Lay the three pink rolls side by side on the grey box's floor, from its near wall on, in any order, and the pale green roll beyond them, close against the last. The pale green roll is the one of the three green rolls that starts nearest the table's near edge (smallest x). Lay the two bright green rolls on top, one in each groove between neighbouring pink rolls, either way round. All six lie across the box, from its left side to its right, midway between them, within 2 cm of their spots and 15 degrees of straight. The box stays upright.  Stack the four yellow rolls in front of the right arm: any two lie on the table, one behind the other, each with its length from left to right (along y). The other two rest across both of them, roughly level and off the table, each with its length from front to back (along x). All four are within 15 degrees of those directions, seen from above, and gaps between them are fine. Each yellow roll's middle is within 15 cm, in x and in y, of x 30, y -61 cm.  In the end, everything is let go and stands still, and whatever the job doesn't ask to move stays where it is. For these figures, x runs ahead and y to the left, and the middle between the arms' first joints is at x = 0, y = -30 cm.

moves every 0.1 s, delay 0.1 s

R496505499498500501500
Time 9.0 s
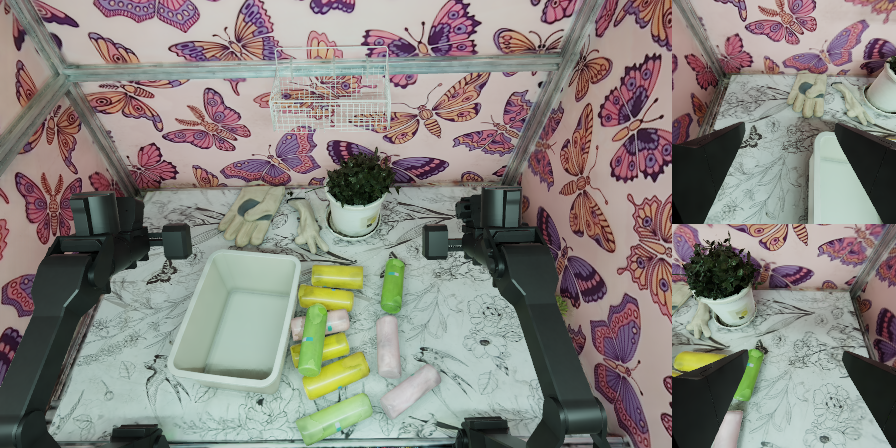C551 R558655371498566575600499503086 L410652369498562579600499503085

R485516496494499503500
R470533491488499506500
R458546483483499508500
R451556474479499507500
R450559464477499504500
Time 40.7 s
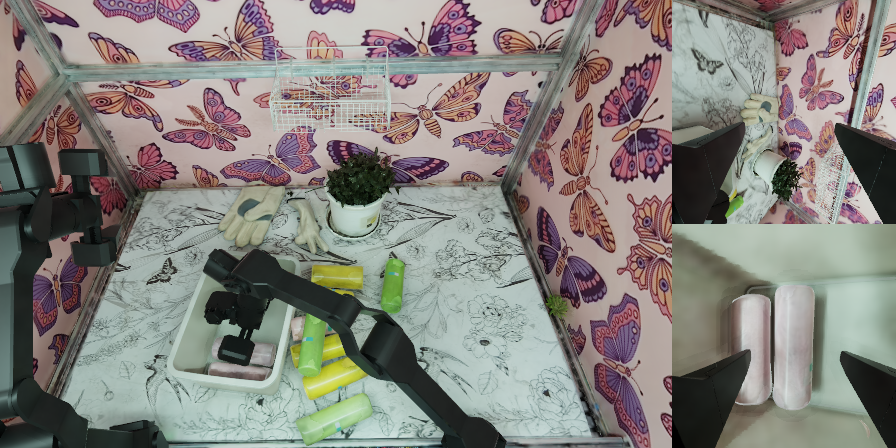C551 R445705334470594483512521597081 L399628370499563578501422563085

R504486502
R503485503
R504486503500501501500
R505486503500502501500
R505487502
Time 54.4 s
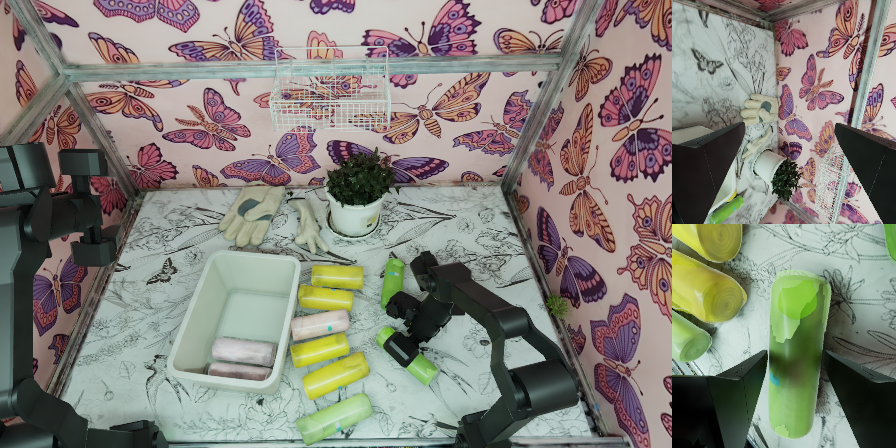C551 R533715333469594484563533570051 L399628370499563578501422563085

R500484500505491502500
R499485499506489503500
R497486498507487504529
R497487498508485504529
R498492498505491502517
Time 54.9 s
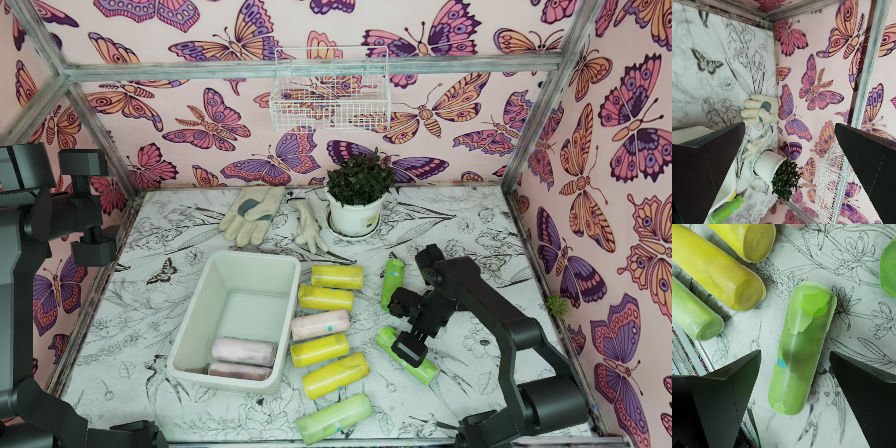C551 R533707333467593487548529583073 L399628370499563578501422563085

R499497499502497501500
hold
hold
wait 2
R494499506502496501500
R476495521507487503500
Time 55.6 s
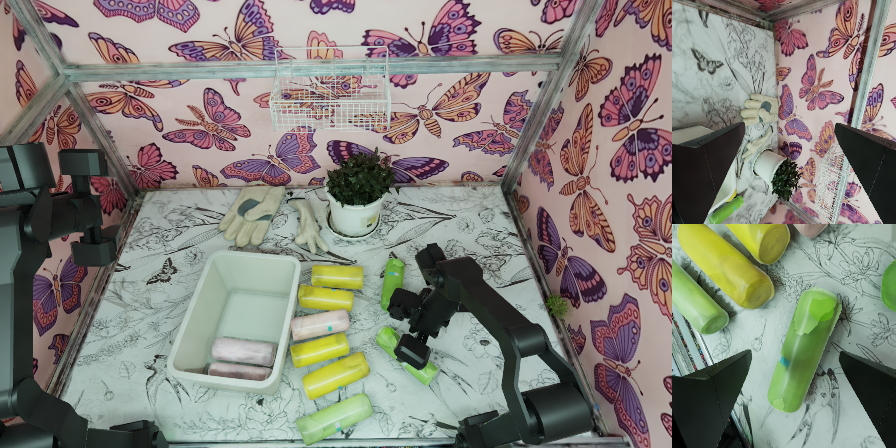C551 R532706333466593488542526587081 L399628370499563578501422563085

R451491536514475507500
R430489543518468509500
R420490538519466510500
R425492526516470509500
R449495514510480507500
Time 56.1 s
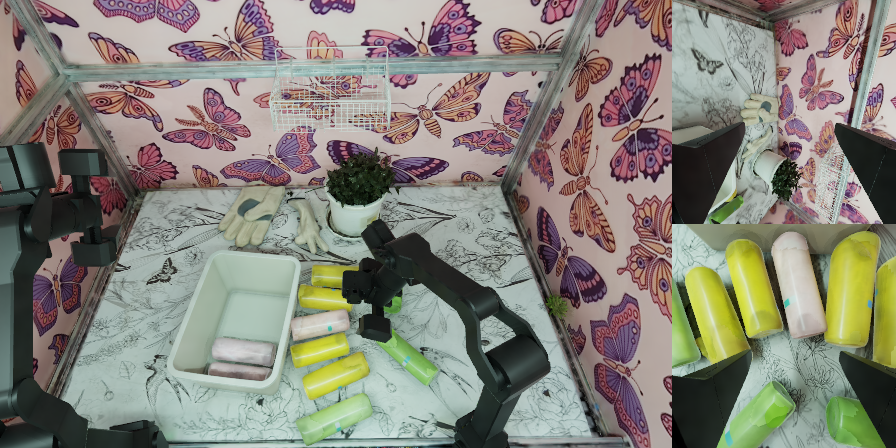C551 R500702350456590493491503600081 L399628370499563578501422563085

R479498505504492503500
R496500501
hold
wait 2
R498505497503499499495
R495509495506498498495
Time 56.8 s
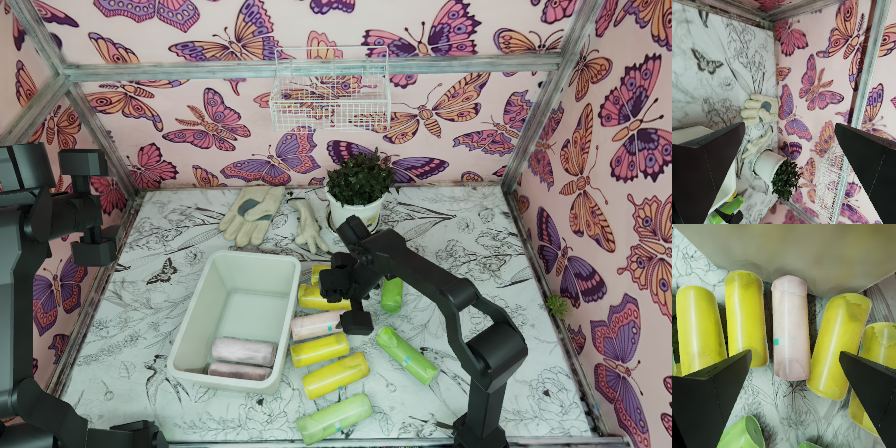C551 R494702351455589493483499599079 L399628370499563578501422563085

R493512495506498498490
R493512498506499499490
R493513498506499499490
R494513500504499499500
R493513500501499499493
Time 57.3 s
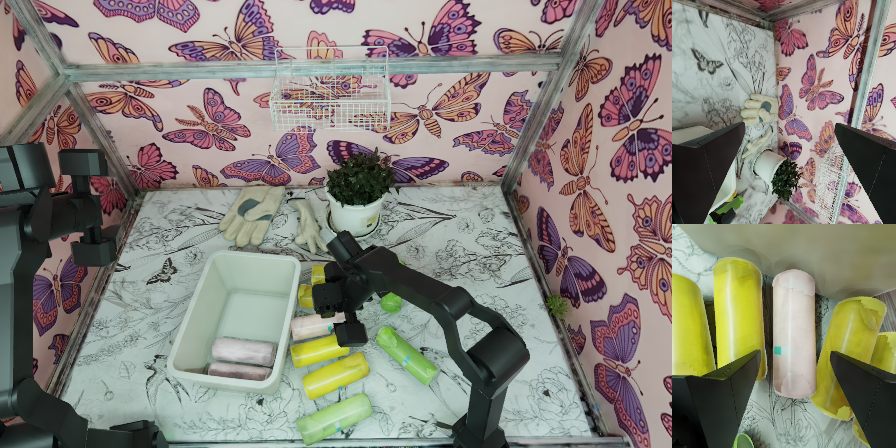C551 R491708349457590501480490597061 L399628370499563578501422563085

R493513500
R494514500
R494514500
R494514501
R495509500
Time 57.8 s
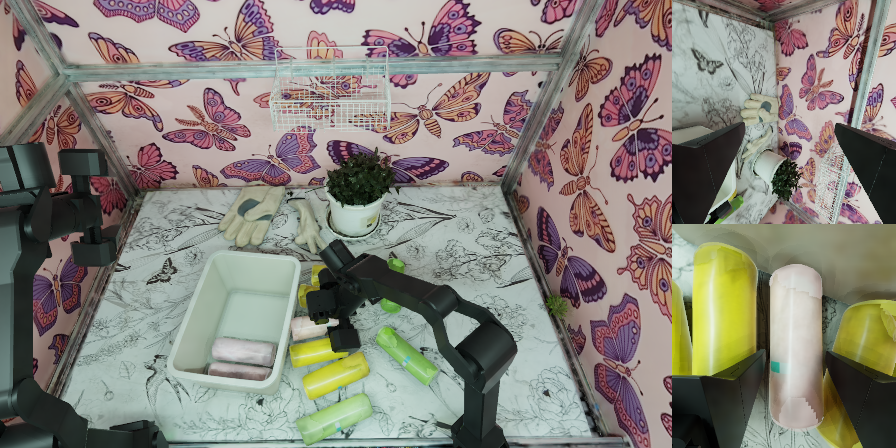C551 R488715349457590501480489597055 L399628370499563578501422563085

R497506500
R498503500
R499502500501500500495
R500502500500500500495
R500501500500500500490
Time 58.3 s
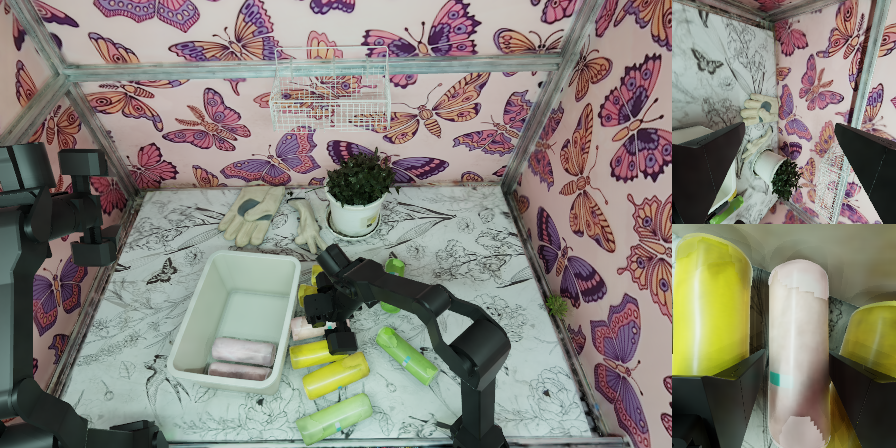C551 R487717349458591502480489597051 L399628370499563578501422563085

R500500500500500500490
R503495499500500500495
R506490499500500500490
R508487500500500501490
R509487500500500501495
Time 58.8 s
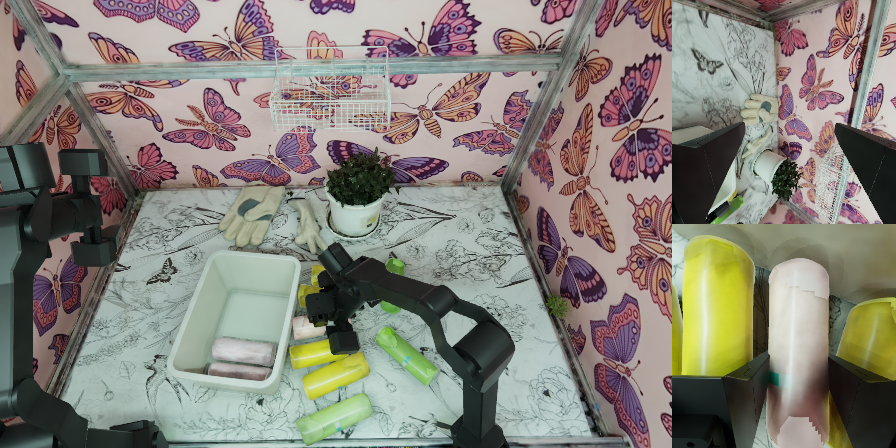C551 R489715349458591502480489597040 L399628370499563578501422563085

R508486500500500500490
R508487499500500500495
R506486500500500500495
R506486500501500500495
R506485499501500500505
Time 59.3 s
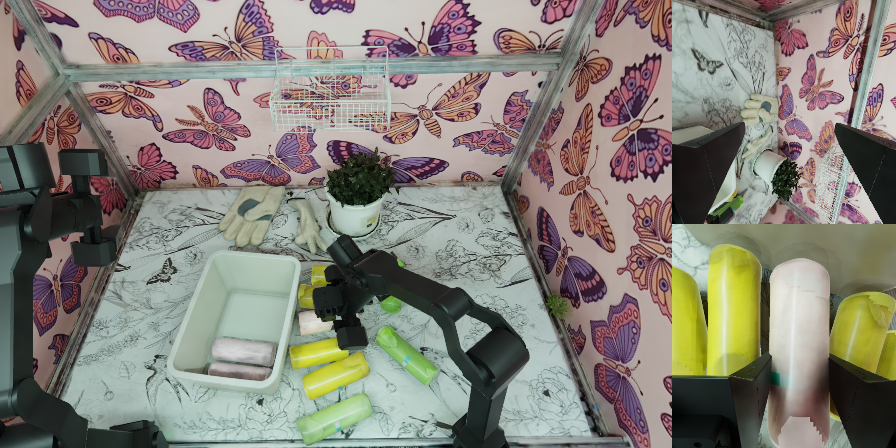C551 R493708349458591501481490598038 L399628370499563578501422563085

R506486499
R506486499
R505485500
R504484500
R503484500
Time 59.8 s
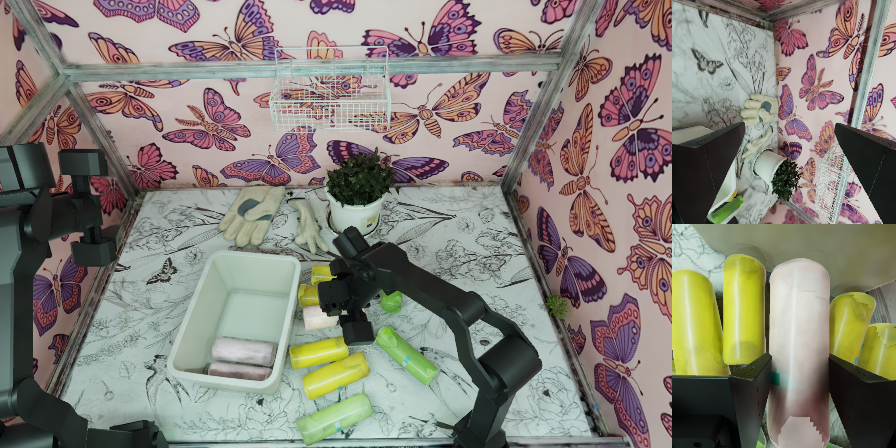C551 R495702348458591502481489598038 L399628370499563578501422563085

R503485500
R502484500
R501484500
R500484500
R500484500
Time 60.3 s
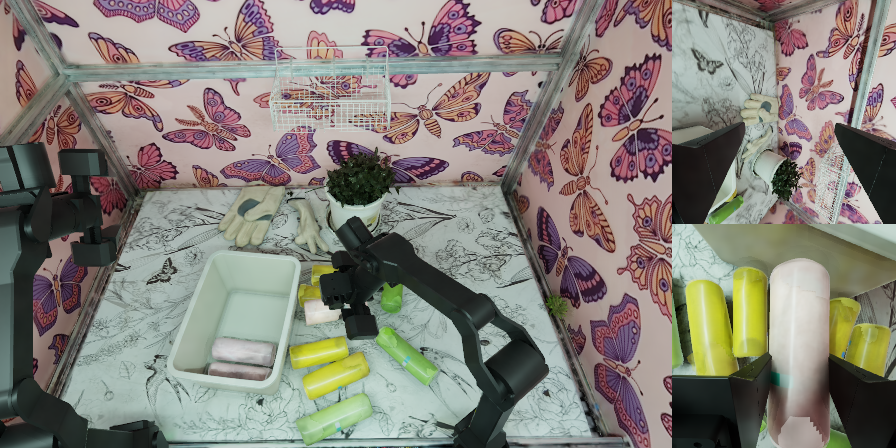C551 R497695348458591502481489597038 L399628370499563578501422563085

R499484500
R498484500
R498484500
R497484500
R496485499
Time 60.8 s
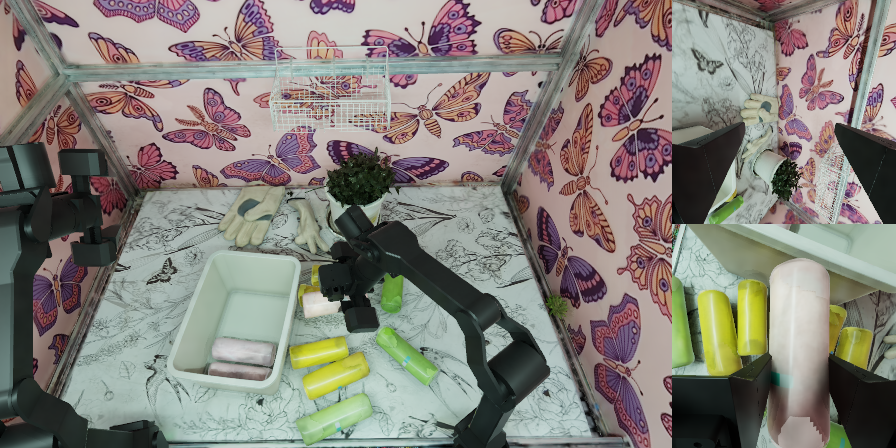C551 R496687349458591502480488597038 L399628370499563578501422563085

R496485500
R495485500
R494485500
R494486500
R495487500
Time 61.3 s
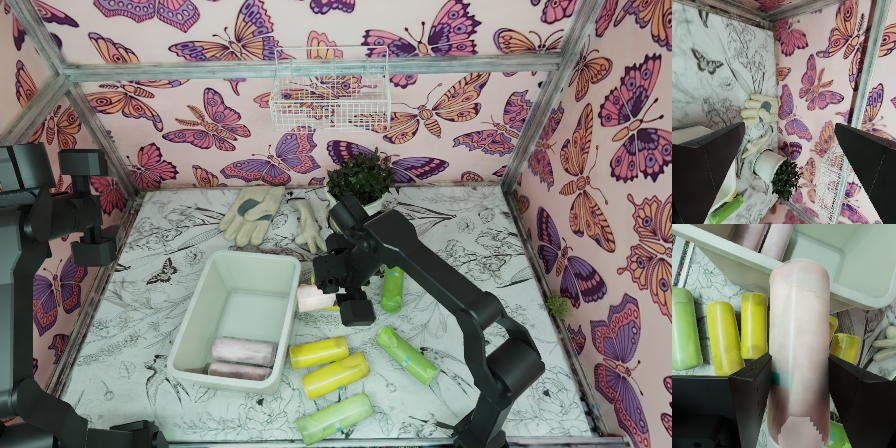C551 R494680348458591502480488597038 L399628370499563578501422563085

R495487501
R497492500
R499497500
hold
hold
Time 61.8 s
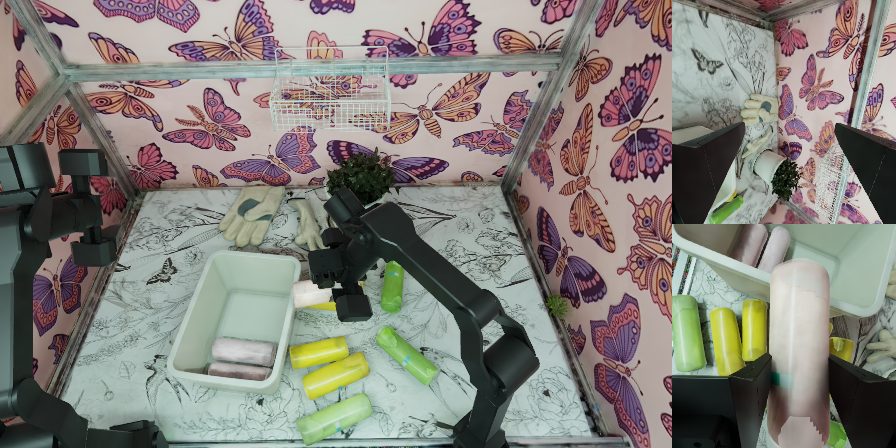C551 R492676348458591502480488597038 L399628370499563578501422563085

R495498502499501501500
R482496505498504502500
R465494506497507502500
R449492506496510503500
R439493503495512504500
R434495498494512505500
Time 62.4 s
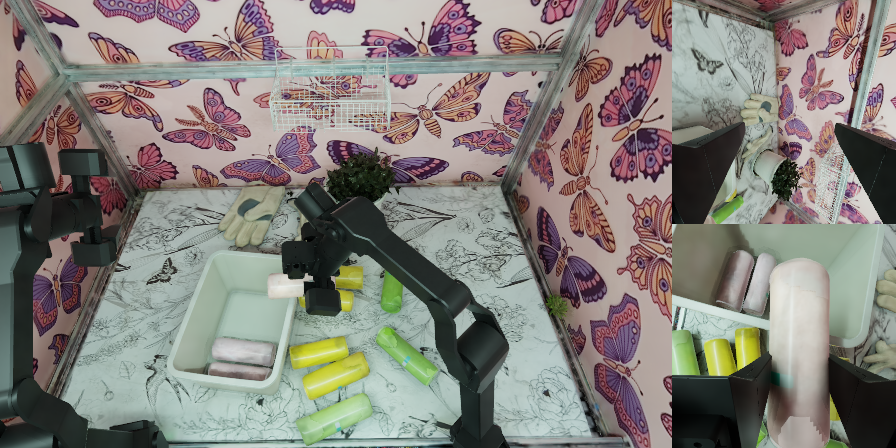C551 R477674351455589503491493599038 L399628370499563578501422563085

R435498493493512505500
R442499490494511506500
R454500488495509504500
R472501491496505503500
R489500497498502501500
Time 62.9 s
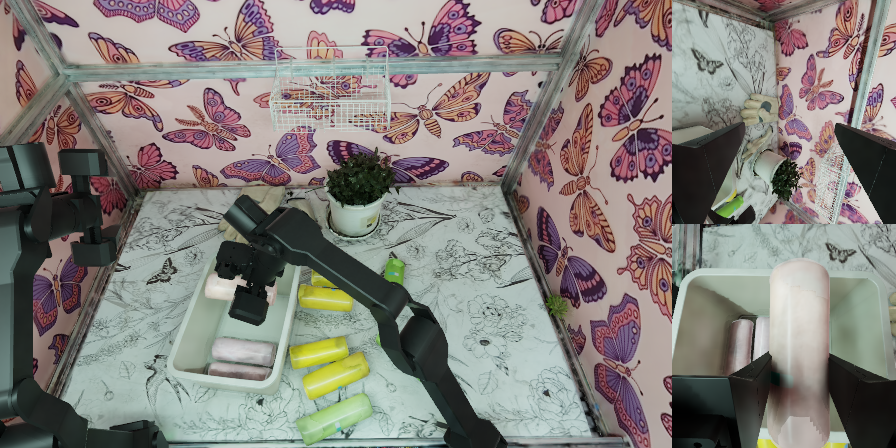C551 R448675346450586503511503599038 L399628370499563578501422563085

hold
hold
hold
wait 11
R500506500
R499512500499500498500
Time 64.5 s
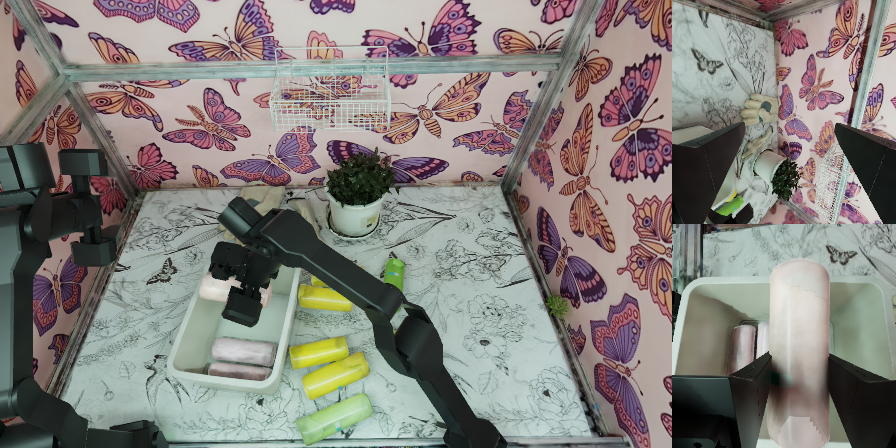C551 R447675346450586503511503599038 L399628370499563578501422563085

R500515500498500497500
R500515500498500497500
R499515500498500497500
R499516500498500497500
R500516501498500497500
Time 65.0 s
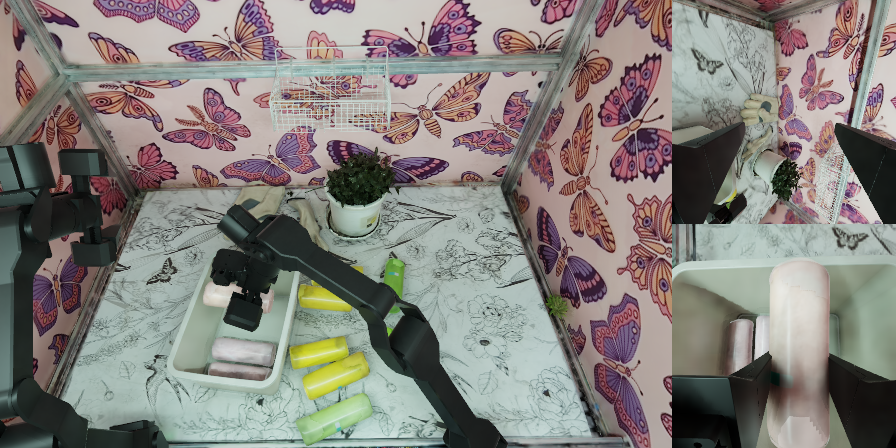C551 R447682346454589500511506599038 L399628370499563578501422563085

R500516500498500497500
R500516500
R500516500498500498500
R500516500498500498500
R500515500498500498500
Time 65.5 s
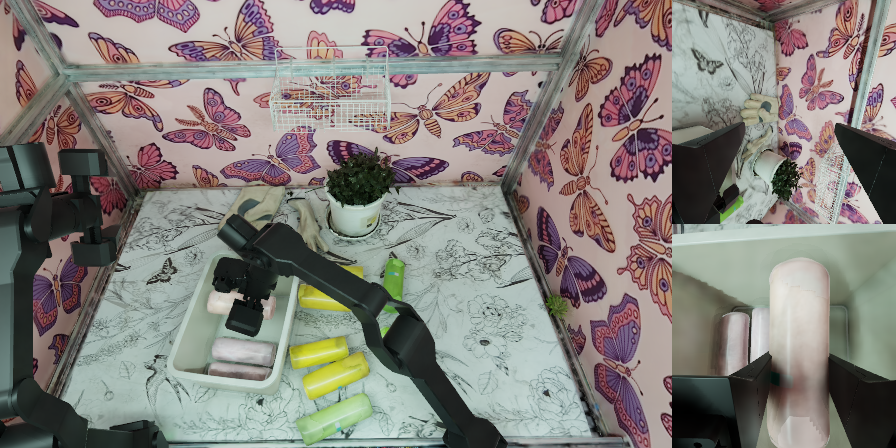C551 R447690346457590498512508599038 L399628370499563578501422563085

R500516499498500497500
R500515500498500497500
R500515501
R500515501499500498500
R499515500
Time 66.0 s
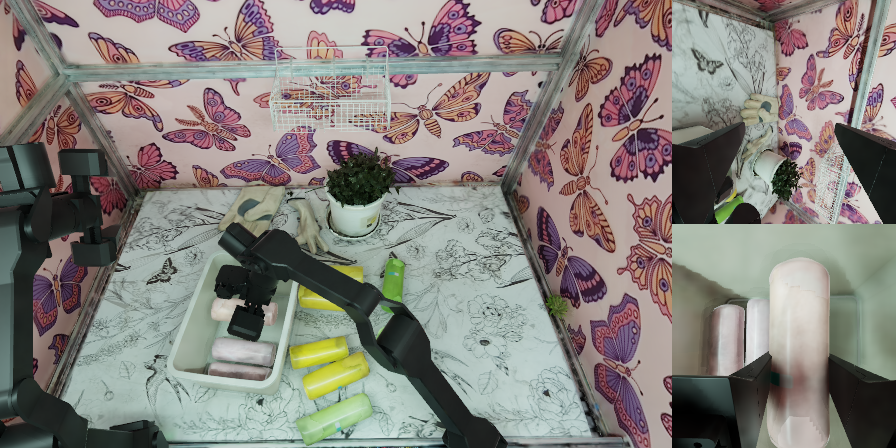C551 R447697346461592495512510599038 L399628370499563578501422563085

R499515500
R500516500
R500515500
R500515500
R500515500
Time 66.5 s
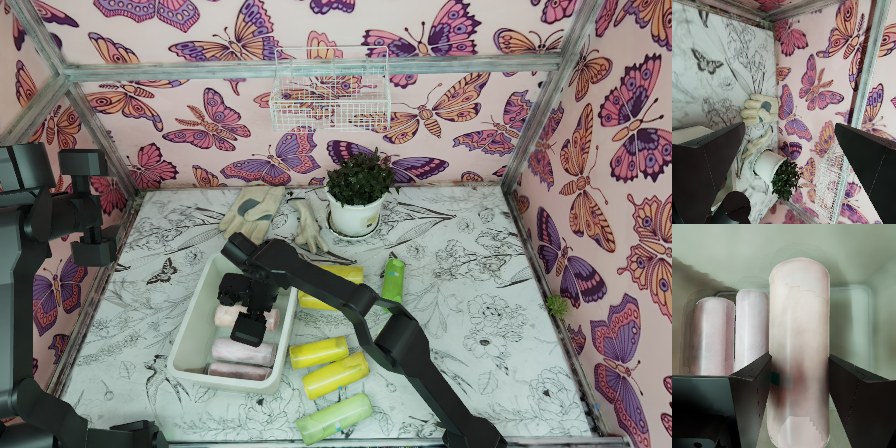C551 R447705346462592495512511599038 L399628370499563578501422563085

R500515501
R500515500
R500515501
R500516500
R499512499
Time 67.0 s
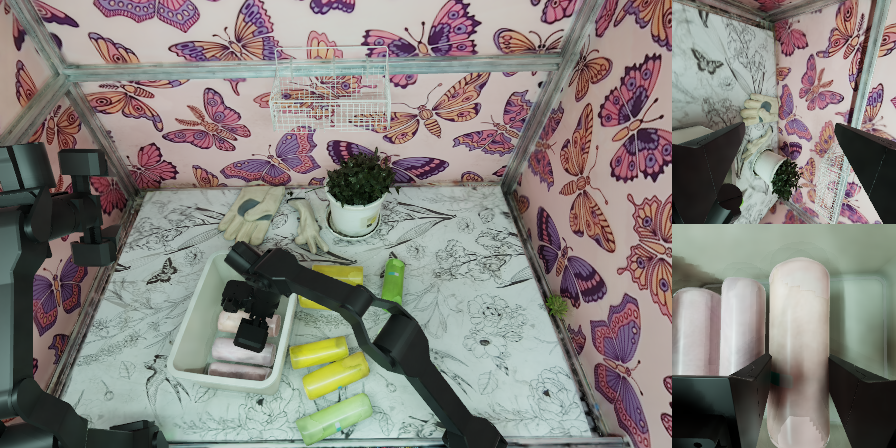C551 R447712346462592495512511599038 L399628370499563578501422563085

R500507498
R499503495
R499503492
R499501493
R500500495
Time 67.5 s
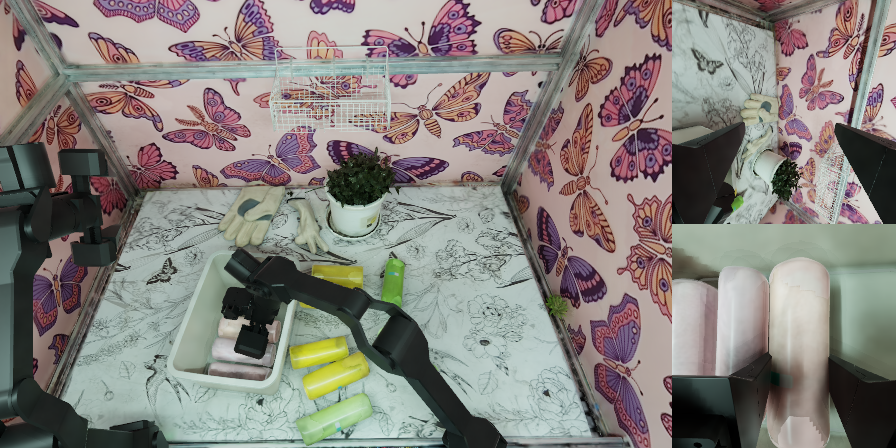C551 R447715344462592495512510599038 L399628370499563578501422563085

R500501498
R500503500
R500503501500500500514
R500501500499500500514
R501501499499500499509
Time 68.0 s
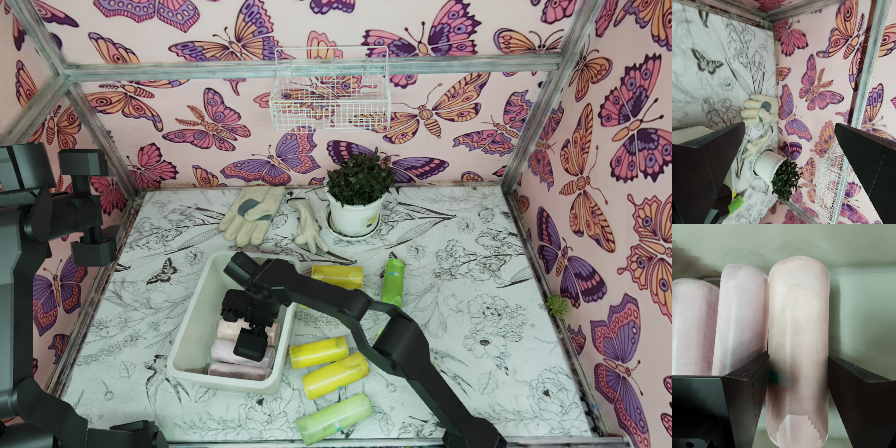C551 R447716343462592495512510599048 L399628370499563578501422563085

hold
R500494500
R501489502501499500500
R500484502
R501484501
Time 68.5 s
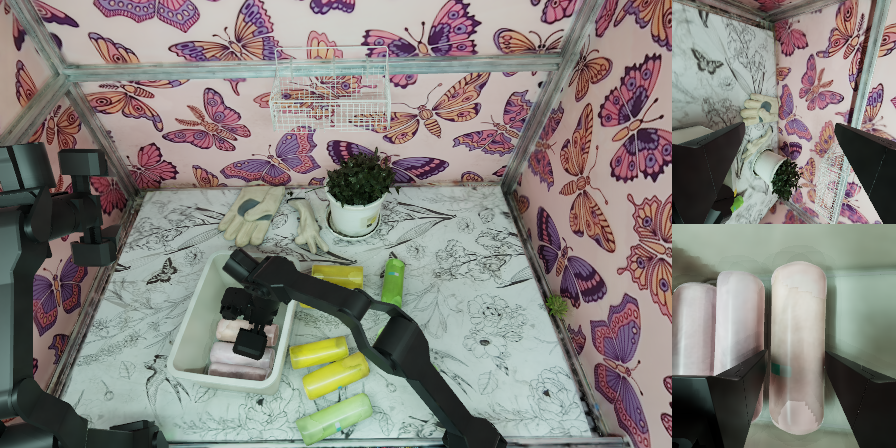C551 R447712343462592495511510599051 L399628370499563578501422563085

R501484501501499500500
R500485501
R501486500502498499528
R501485500502497499528
R501484500503497500516
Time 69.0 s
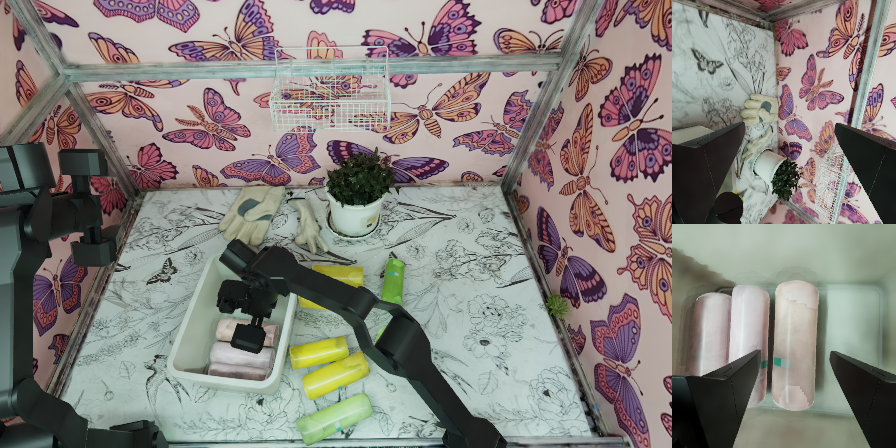C551 R447706344462593495509509599073 L399628370499563578501422563085

R500483500503497500500
R500485500502497499500
R500485500502497499500
R501486499503496499500
R501485499504496500500
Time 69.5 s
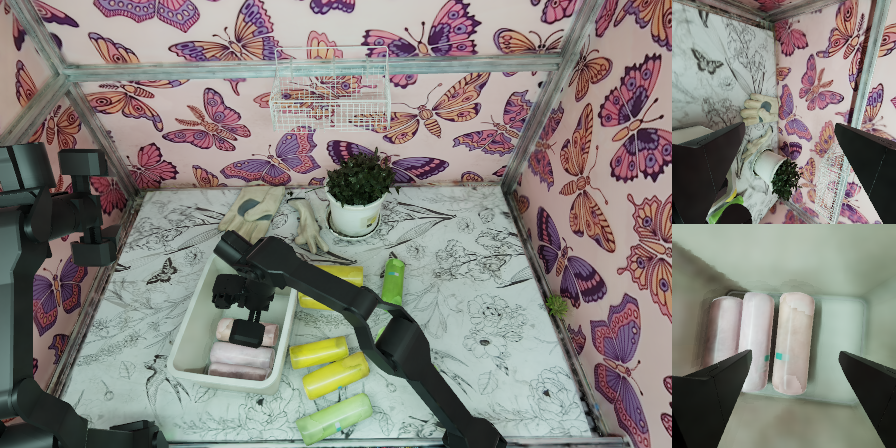C551 R447697344463593498503504600080 L399628370499563578501422563085

R501485498504495499500
R500485498504495499500
R500484498504495499500
R501488498503496499500
R500494498
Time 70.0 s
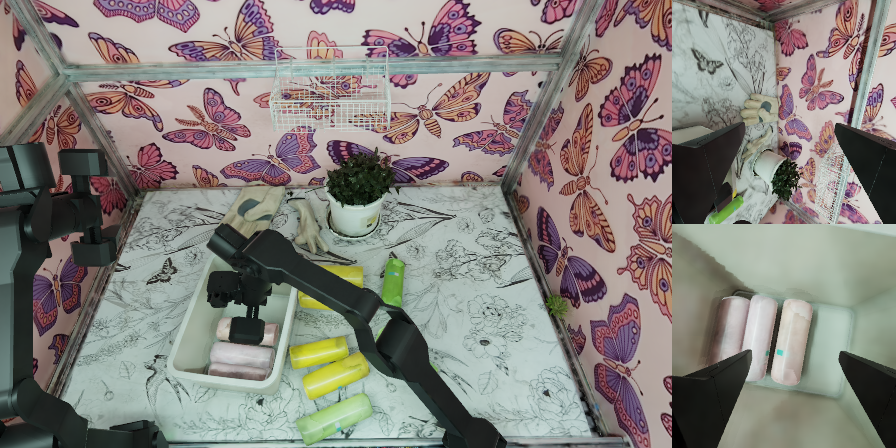C551 R447691343464593501495498600080 L399628370499563578501422563085

R500498500
hold
hold
hold
R502499498
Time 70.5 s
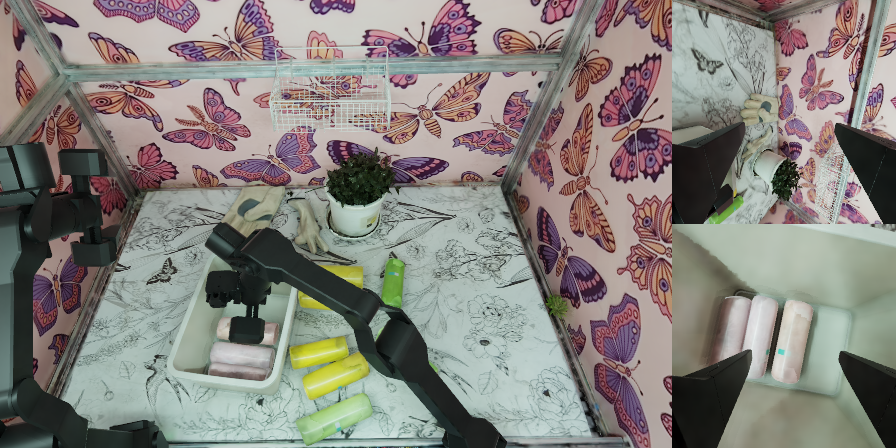C551 R447690343464593501494497600080 L399628370499563578501422563085

R503496493501499500500
R506492488502497500500
R510488481503496499500
R514486476503495498500
R518484470504494498500
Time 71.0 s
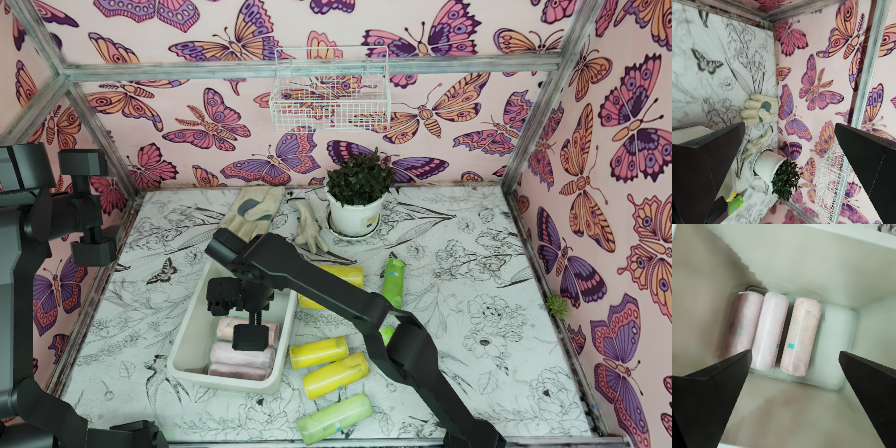C551 R451685336465594502489494599080 L399628370499563578501422563085

R522485466505493499500
R528487464506493499500
R531490463506492498500
R535492463506491498500
R539495464506491499500
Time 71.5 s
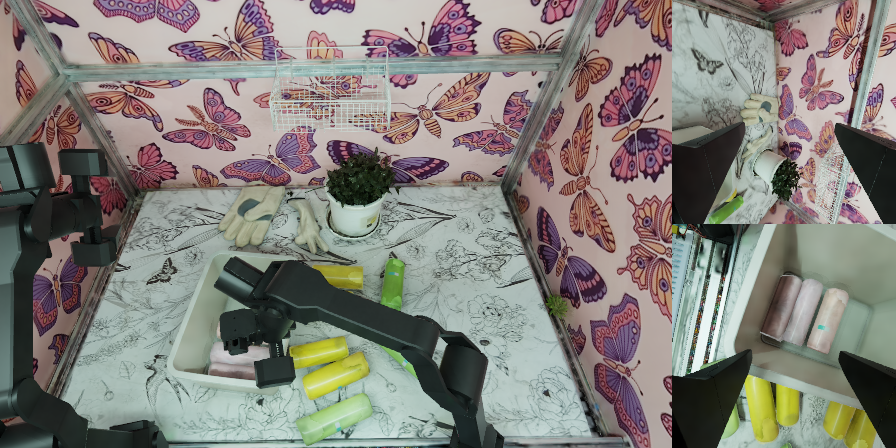C551 R463679320466594506477485596080 L399628370499563578501422563085

R542500466507491499500
R543505469507492498500
R542508472506492499500
R540511476506492499500
R538514479506493499500
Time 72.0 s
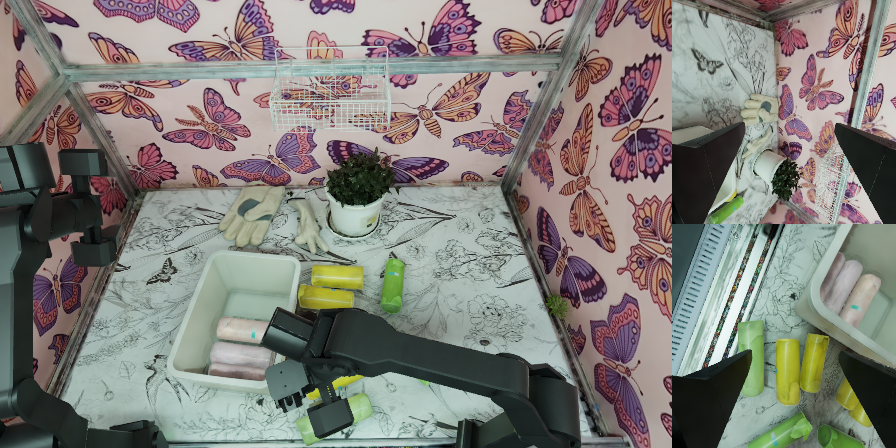C551 R484680304467594511462476589080 L399628370499563578501422563085

R534515483505494499500
R529515487504495500500
R523513490503496500500
R517510493503497499500
R511506496
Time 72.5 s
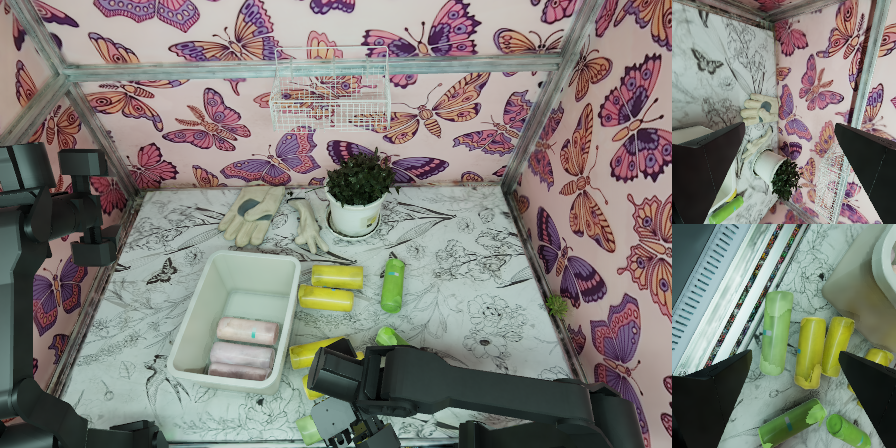C551 R499686297466593515454469583080 L399628370499563578501422563085

R504502499
hold
hold
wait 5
R500507499500501500495
R500512498500502500495
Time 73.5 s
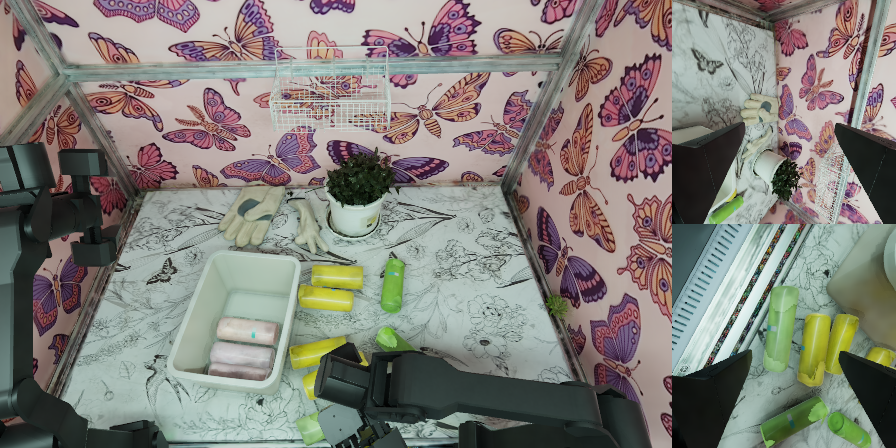C551 R501688296466593516453469582076 L399628370499563578501422563085

R501516498500503500493
R500515498500504500500
R499515498500503500500
R498515499500503500500
R498515500500503500500
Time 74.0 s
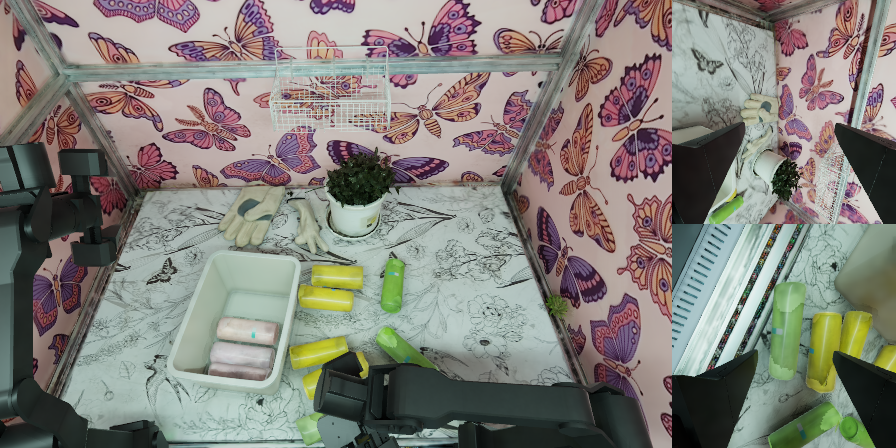C551 R501694295467593518457468584069 L399628370499563578501422563085

R498515500499503500500
R498515500499503500500
R497515501500503500500
R497515501
R497515502500503500500
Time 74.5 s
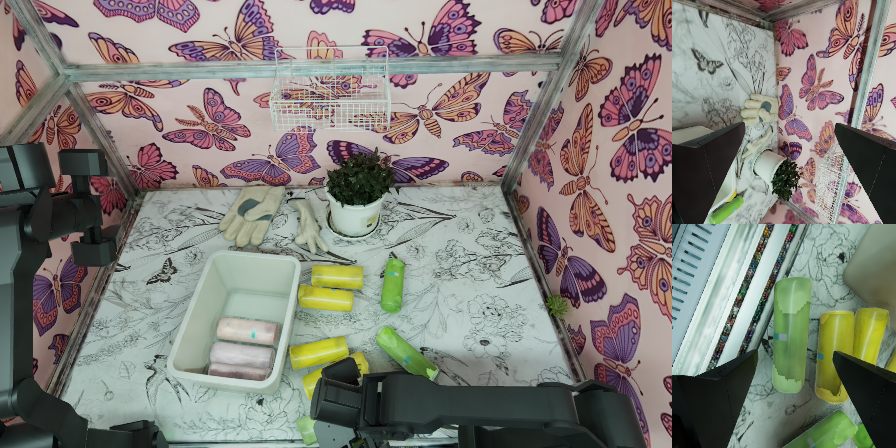C551 R499702296467593519461469587069 L399628370499563578501422563085

R497515502
R496515502
R496514503
R495514504500501500500
R496515503
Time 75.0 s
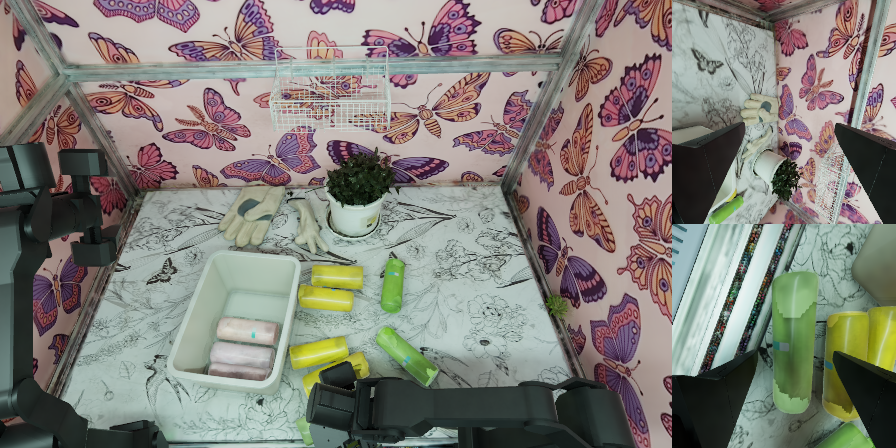C551 R497709297468593520464468588069 L399628370499563578501422563085

R496515503
R496514503
R496514503
R497510502
R498506501
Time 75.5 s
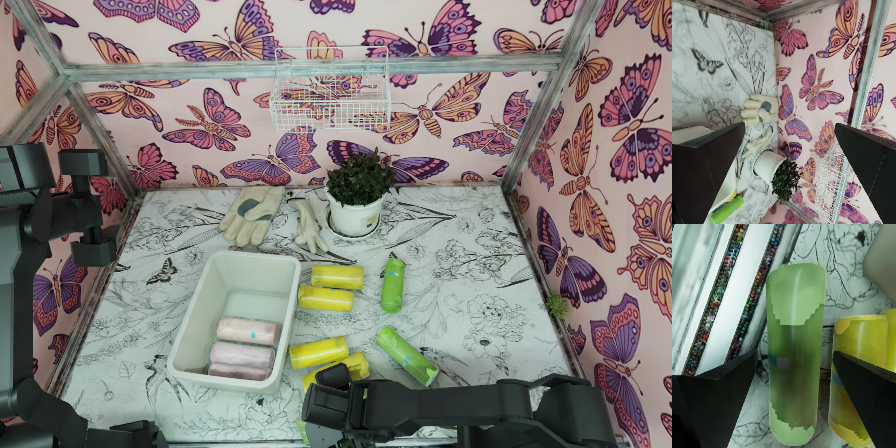C551 R495715299468592521464468588069 L399628370499563578501422563085

R499504501
R500504500500501500495
R500502500500501500495
R501501500500500500490
R501500500500500500490
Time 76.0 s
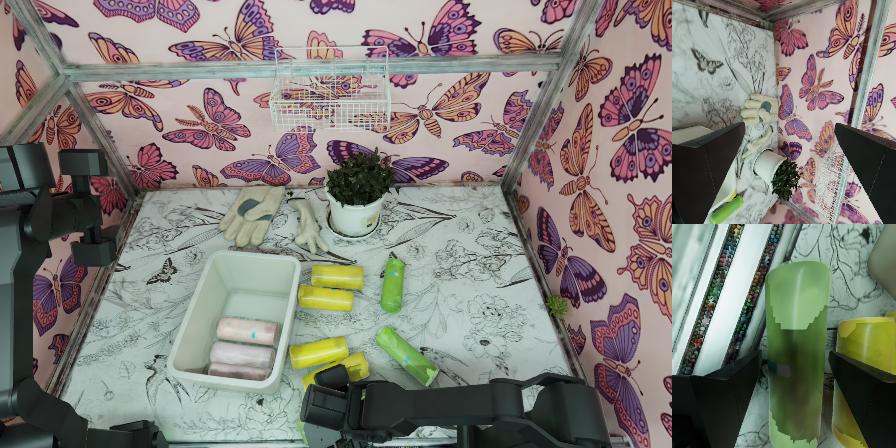C551 R495717299468592521464468588061 L399628370499563578501422563085

R501500499500500500490
R500499500500500500490
R501494499500500500490
R502488497500501500490
R502484496499501501490
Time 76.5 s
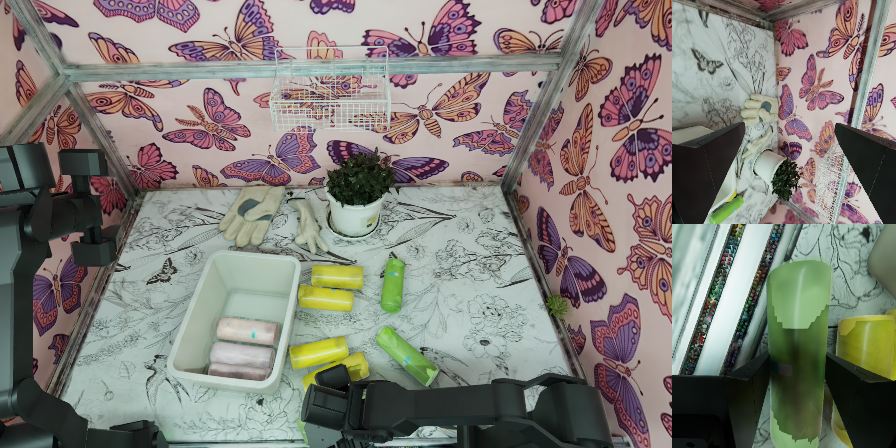C551 R495716298468593520464468588042 L399628370499563578501422563085

R502485497500501501490
R502485497500501500490
R502486496500500500495
R503486497500501501495
R503486498500502501495
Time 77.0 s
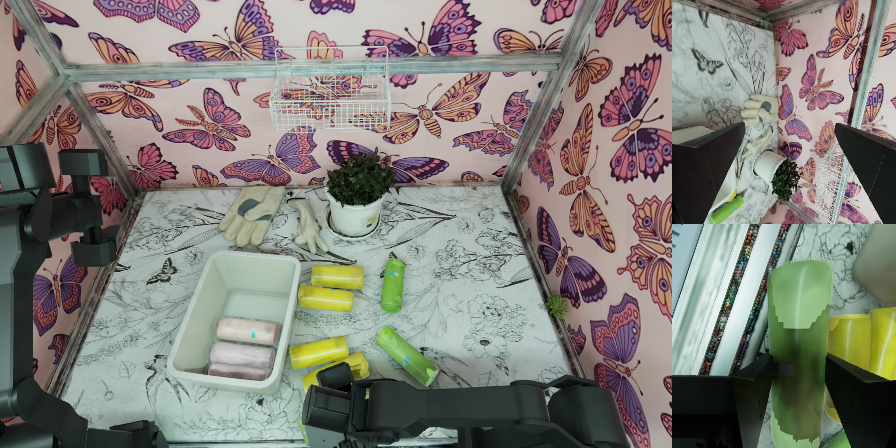C551 R496708297468593521465468588037 L399628370499563578501422563085

R503485499500503501505
R503485498
R504486498500502501500
R505485499500503502500
R505485500500503502500
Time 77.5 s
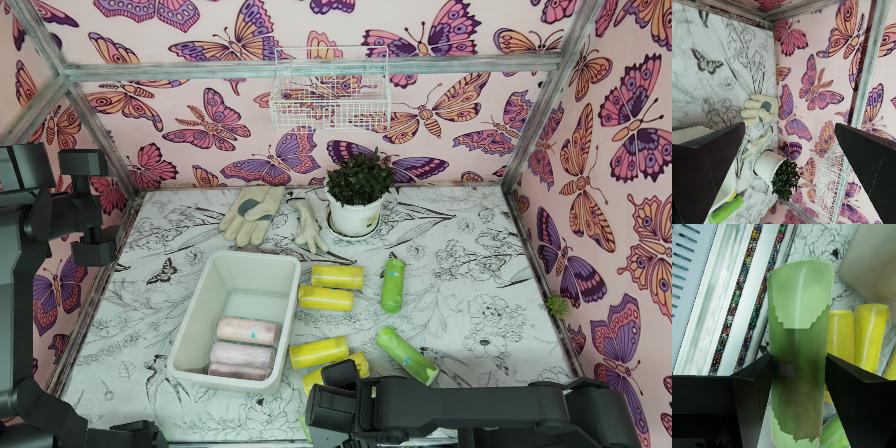C551 R498701296467592522469468590037 L399628370499563578501422563085

R505485500499503502500
R505485500499503502500
R505486501500503502500
R505486502500504502500
R506486502500504502500
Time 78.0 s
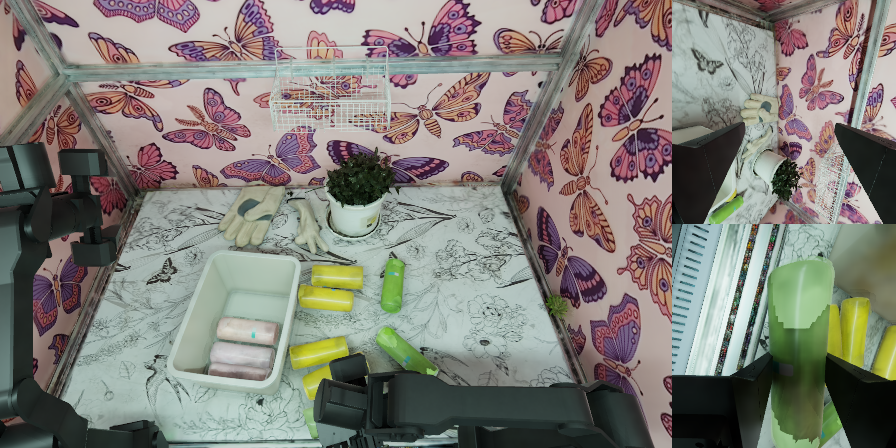C551 R500694296466591523475468591037 L399628370499563578501422563085

R506487503500504502500
R503493501
R501498501
hold
hold
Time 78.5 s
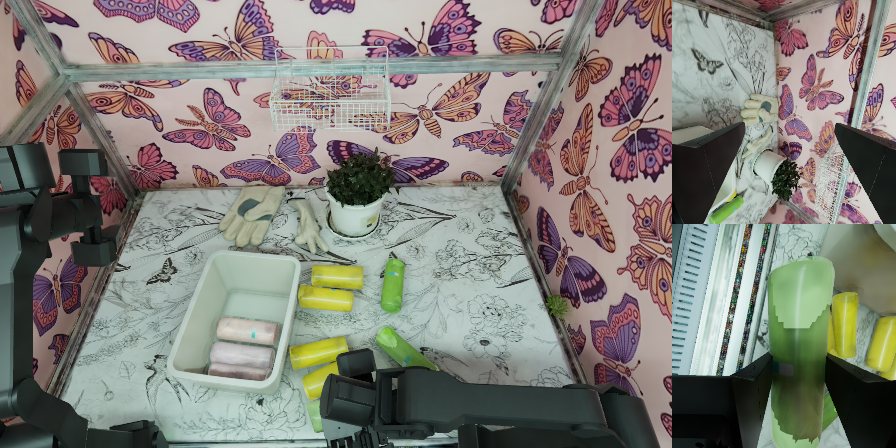C551 R502691297465590524480467592037 L399628370499563578501422563085

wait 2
R498498500
R493494503500501501500
R487488506500502501500
R480483510500503502500
R474480513499503502500
R468477518499504503500
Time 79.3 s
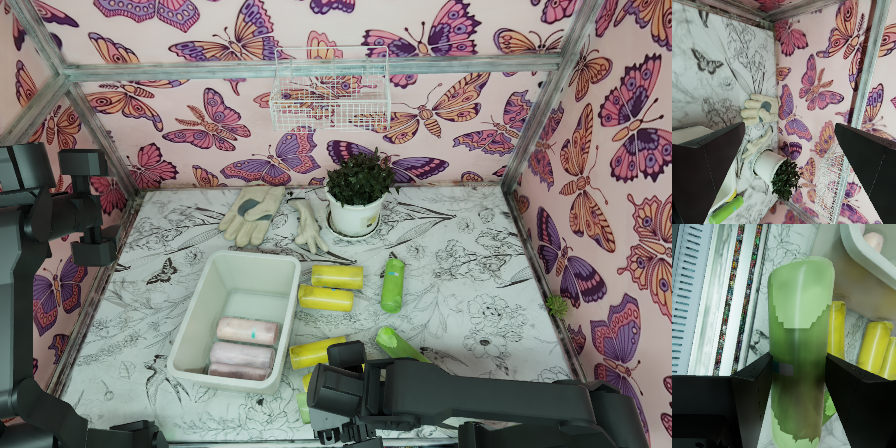C551 R496686300464590526483467593037 L399628370499563578501422563085

R464475522499505503500
R461475526500506503500
R459476530500506503500
R458478535500506504500
R458481538499506504500
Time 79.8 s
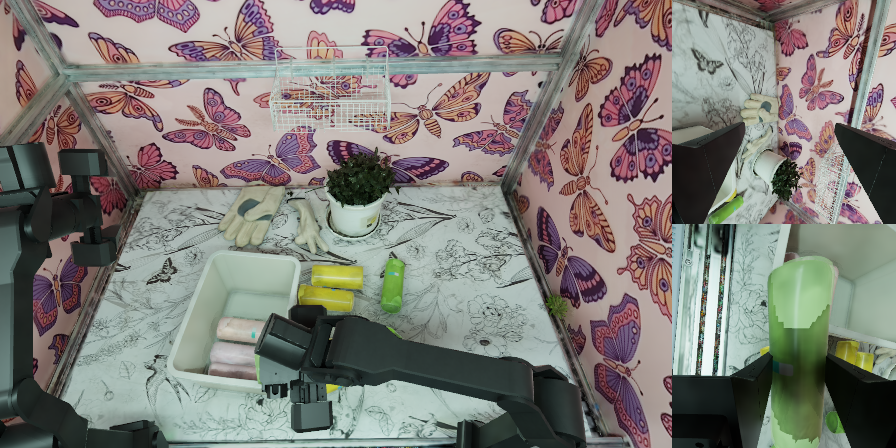C551 R477675312462588528494467594037 L399628370499563578501422563085

R460485541500506504500
R462488543500506504500
R466492545500506504500
R470495545500506504500
R474499543500505503500
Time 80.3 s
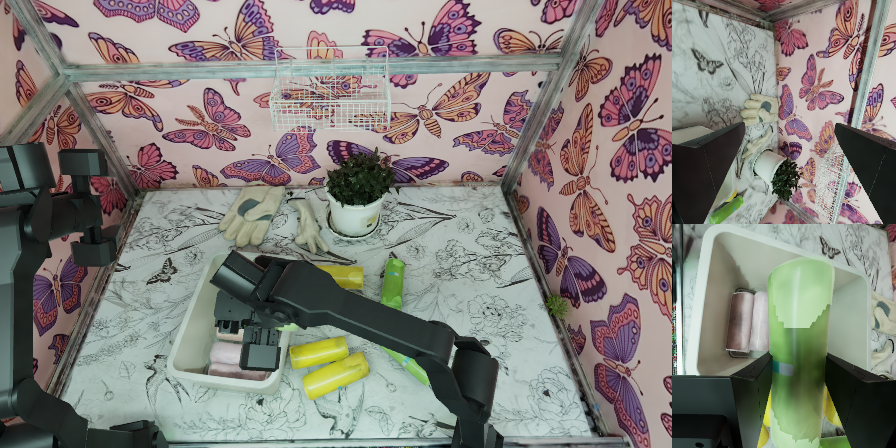C551 R457669334460586532506468594037 L399628370499563578501422563085

R479502541500505503500
R483502537501505503500
R486503532501504502500
R490503526500503502500
R494503520
